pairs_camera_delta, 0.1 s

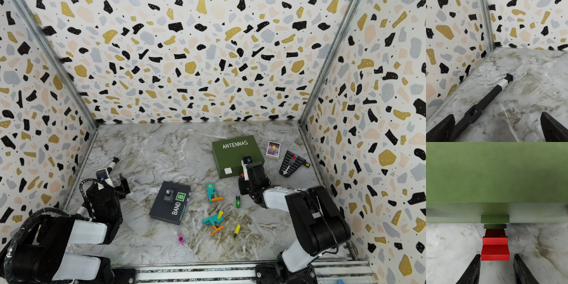R 145 170 955, -13 -4 99, 98 -18 12, 37. L -420 156 865, -45 -53 72, 89 -26 36, 93. Camera 884, 0 -64 -77

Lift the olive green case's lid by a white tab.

R: position x=-2 y=-9 z=-1 rotation rx=+1.4 ry=-0.7 rz=+0.6 grip=+1 | L: position x=+0 y=+0 z=+0
